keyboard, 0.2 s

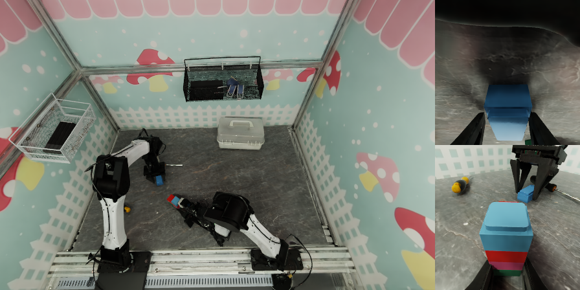R -185 879 318, -82 24 51, 53 0 85, 31. L -319 877 463, 6 97 -23, 97 1 26, 47. Camera 898, -1 79 62, 100 1 0

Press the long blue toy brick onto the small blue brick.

R> x31 L> d1 s1
